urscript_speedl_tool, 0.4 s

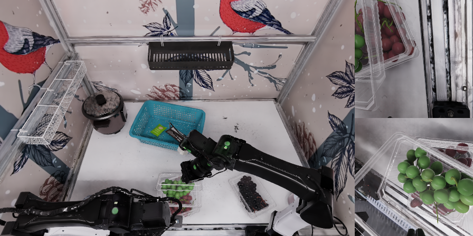R 21 674 271, -47 88 -3, 81 45 37, 0. L -81 729 152, 26 95 18, -8 21 -97, 34. Camera 885, -1 77 64, 100 1 0

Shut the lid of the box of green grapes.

speedl(in_tool([-0.071, 0.024, 0.087, 0.02, -0.04, -0.04]), a=5) # right
rq_move(255) # right
speedl(in_tool([-0.009, -0.134, -0.044, -0.20, 0.41, -0.49]), a=5) # left
rq_move(158) # left
